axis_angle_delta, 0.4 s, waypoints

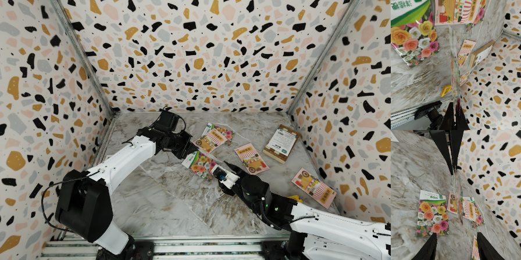R 255 -56 190, 83 46 -33, 56 -60 57, 49. L 346 47 196, 23 -70 -67, 61 -44 66, 3. Camera -55 61 795, 64 -2 -77, -1 -100 1

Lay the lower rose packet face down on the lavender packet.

right position: 3.3 2.1 -0.8; rotation: 0.65 -0.09 0.75 1.0; gripper: 5.0
left gripper: 0.0
